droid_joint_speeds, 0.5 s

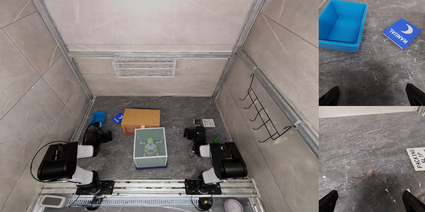R joints 3 86 17 38 4 6, 354 -299 66, 85 -2 -52, -6 -100 -5, 95. L joints 8 86 16 31 2 -4, 334 343 40, 78 7 -62, 16 -98 9, 95. Camera -131 -48 905, 65 -1 -76, 0 -100 1

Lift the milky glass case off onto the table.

[0.10, -0.58, 0.13, -0.70, -0.11, 0.09, 0.00, -0.12, -0.58, 0.10, -0.65, 0.05, -0.09, 0.00]
